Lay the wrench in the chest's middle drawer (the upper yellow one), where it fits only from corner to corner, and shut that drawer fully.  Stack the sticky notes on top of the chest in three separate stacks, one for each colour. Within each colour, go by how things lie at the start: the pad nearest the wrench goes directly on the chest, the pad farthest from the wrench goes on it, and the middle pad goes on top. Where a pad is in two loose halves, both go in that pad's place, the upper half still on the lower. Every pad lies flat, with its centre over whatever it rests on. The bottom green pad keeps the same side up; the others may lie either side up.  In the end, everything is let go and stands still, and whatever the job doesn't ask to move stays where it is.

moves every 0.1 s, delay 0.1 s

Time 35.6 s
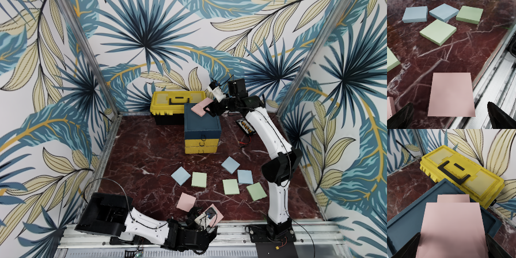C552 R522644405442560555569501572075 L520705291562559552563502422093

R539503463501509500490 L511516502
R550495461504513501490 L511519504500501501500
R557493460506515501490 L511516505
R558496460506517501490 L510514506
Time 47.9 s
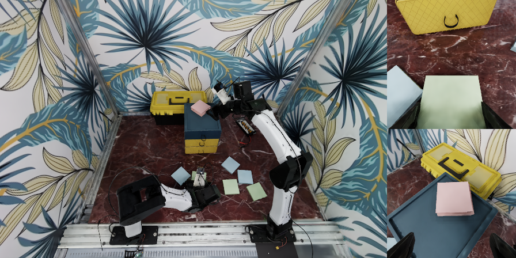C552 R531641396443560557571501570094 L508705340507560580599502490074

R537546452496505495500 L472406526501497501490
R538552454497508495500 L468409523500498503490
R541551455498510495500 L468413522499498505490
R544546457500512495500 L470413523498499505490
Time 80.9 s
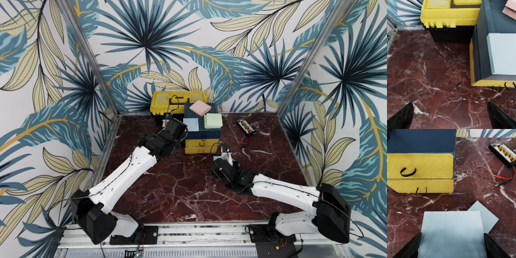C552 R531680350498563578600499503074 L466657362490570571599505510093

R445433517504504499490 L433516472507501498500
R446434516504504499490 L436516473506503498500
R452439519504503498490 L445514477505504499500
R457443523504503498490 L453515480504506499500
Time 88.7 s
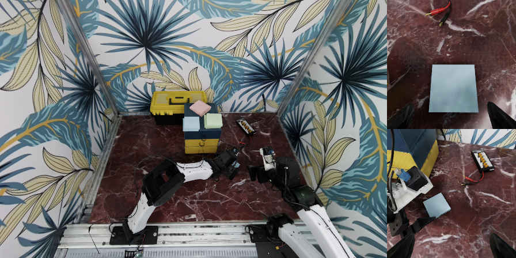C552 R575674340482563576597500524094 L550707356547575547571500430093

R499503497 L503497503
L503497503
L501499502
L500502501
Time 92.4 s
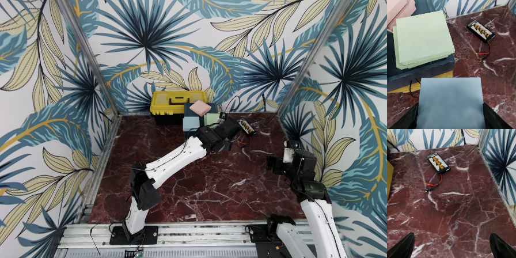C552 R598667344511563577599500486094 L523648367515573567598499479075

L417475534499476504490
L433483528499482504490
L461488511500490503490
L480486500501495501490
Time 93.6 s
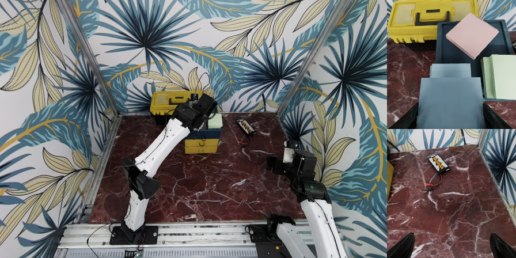C552 R598667344511563577599500486094 L499645380495575566600505502075

L497489498502499498490
L498492499
L499497500
hold
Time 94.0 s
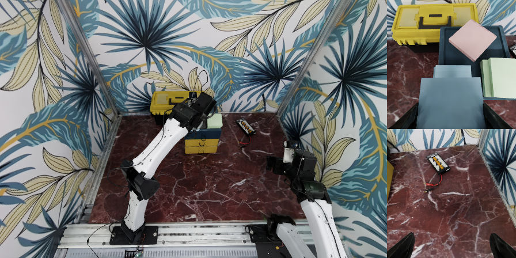C552 R598667344511563577599500486094 L499641379496574567600502503075

L500503500
L500502500
L500502500
L500502500
L500502500
L501502500
L501502500
L501502500
L501502500
L501502501
hold
L500504514
L499506527
L501512531
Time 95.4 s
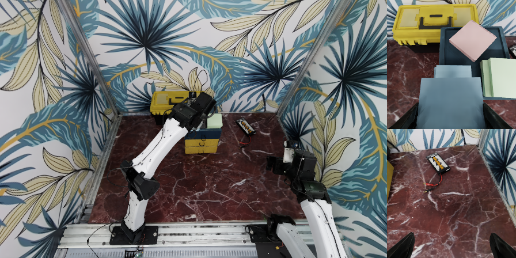C552 R598667344511563577599500486094 L499639381497573569600501504075

L500524531
L503531519497502503490
L507530513498503501490
L509529509499503500490
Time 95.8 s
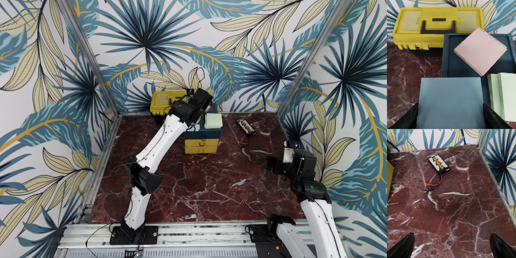C552 R598667344511563577599500486094 L497648387493575565600505506075

L507516506502503497490
L505498505505502496490
L504497504503502497490
L504497505502502498520
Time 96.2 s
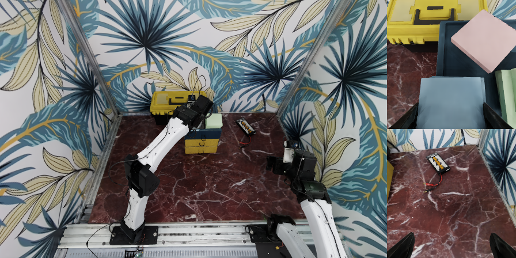C552 R598667344511563577599500486094 L497653388493575566600504505075

L504498504502502498520
L503498503502502499514
L503499503
L502498502
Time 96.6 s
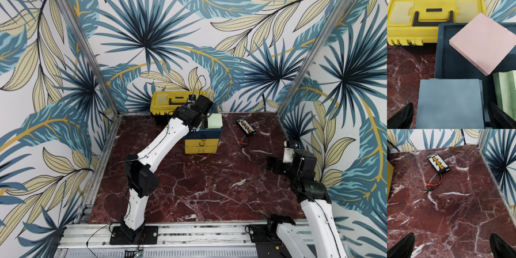C552 R598667344511563577599500486094 L498653388494574566600504505093

L501497501
L500498500
hold
L499494497
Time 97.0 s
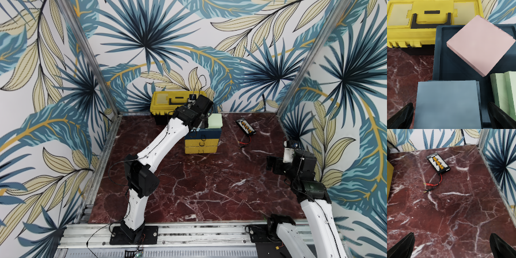C552 R598667344511563577599500486094 L499652389495574567600503504093

L499489494
L500483489
L500478485
L500476469500500501500
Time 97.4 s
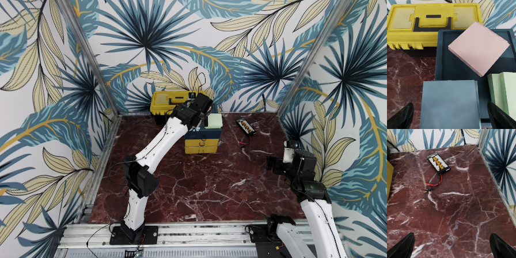C552 R598667344511563577599500486094 L498646388497572569600501503093

L501476454500500502500
L501477444508499503500
L497477444517497503500
L495480451526495502500
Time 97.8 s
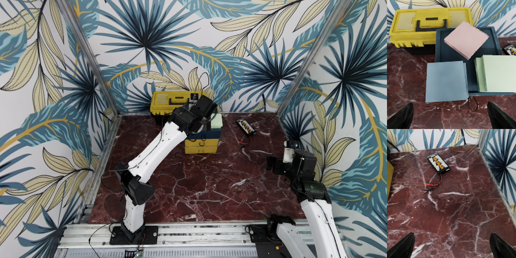C552 R598667344511563577599500486094 L500640370499570572600504498093

L498475464533494499500
L501478485526493497500
L502482501518493497500
L502487510511493497500
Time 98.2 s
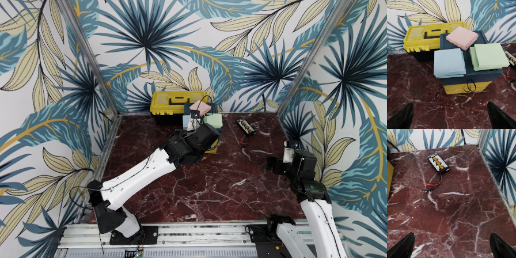C552 R598667344511563577599500486094 L500634359500550586600503498093

L499496508506494500500
L499501506503496502500
L500502504502497502500
L501504503500498502500
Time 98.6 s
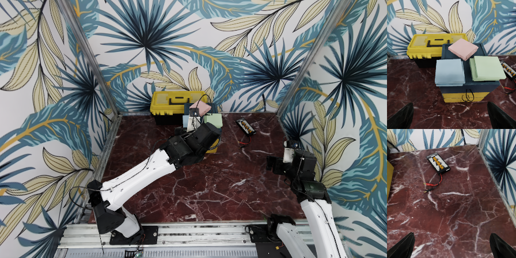C552 R598667344511563577599500486094 L500632360498546589600501502093

L502505502
L502506502
L502504501
hold
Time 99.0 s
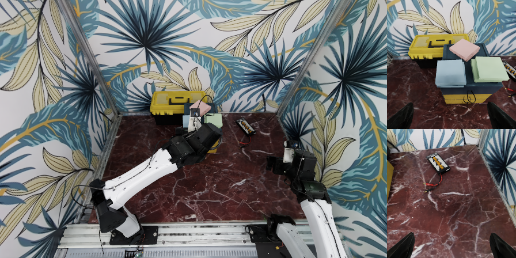C552 R598667344511563577599500486094 L500634361496546589600503503093

hold
hold
hold
hold
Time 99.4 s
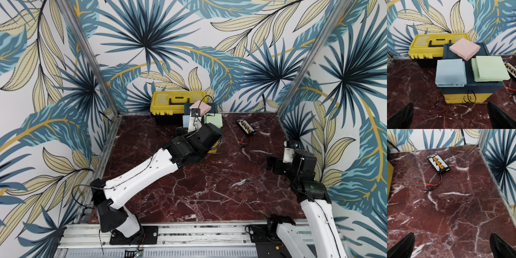C552 R598667344511563577599500486094 L500634361495546589600504503093

hold
hold
hold
hold
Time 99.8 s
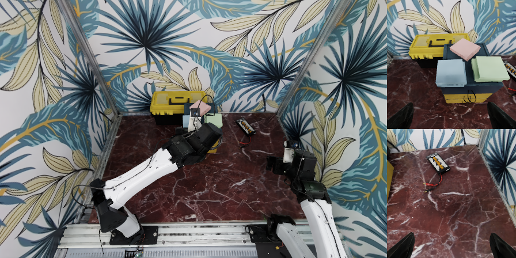C552 R598667344511563577599500486094 L500633361495546589600504503093

hold
hold
hold
hold
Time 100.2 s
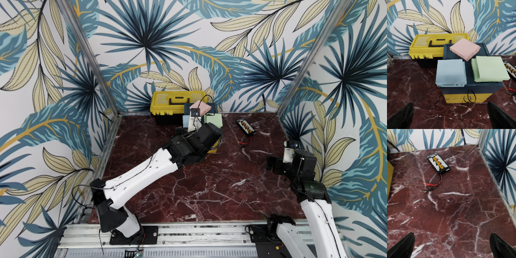C552 R598667344511563577599500486094 L500633361495546589600504503093

hold
hold
hold
hold
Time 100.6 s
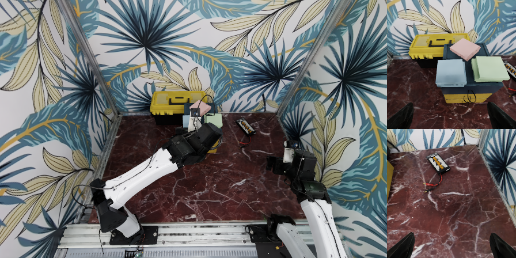C552 R598667344511563577599500486094 L500633361495546589600504503093

hold
hold
hold
hold
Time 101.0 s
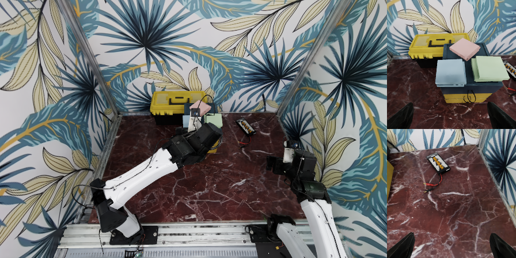C552 R598667344511563577599500486094 L500633361496546589600504503093

done
